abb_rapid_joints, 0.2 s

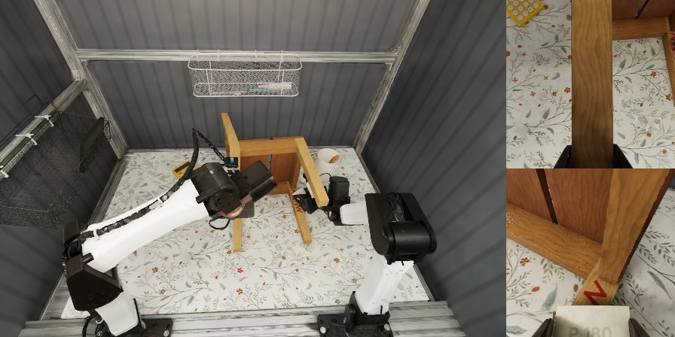R joints 1 105 43 27 -30 -21, 436 -218 65, 71 50 -50, 58 -81 2, 54. L joints -60 99 106 -79 -29 -57, 253 28 262, 55 1 -83, 2 -100 0, 28. Camera -121 -5 805, 68 -3 -73, -2 -100 2
T_ROB_R: MoveAbsJ [0.5,105.2,43.1,27.2,-29.6,-20.7], vmax, fine, tool0;
T_ROB_R: g_MoveTo 54.2;
T_ROB_L: MoveAbsJ [-60.2,99.3,105.8,-78.7,-28.9,-56.5], vmax, fine, tool0;
T_ROB_L: g_MoveTo 27.6;

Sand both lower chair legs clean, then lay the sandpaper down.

T_ROB_R: MoveAbsJ [1.7,108.4,46.0,26.7,-29.2,-19.6], vmax, fine, tool0;
T_ROB_R: g_MoveTo 50.1;
T_ROB_L: MoveAbsJ [-60.1,99.5,105.4,-78.3,-28.6,-56.5], vmax, fine, tool0;
T_ROB_L: g_MoveTo 19.0;
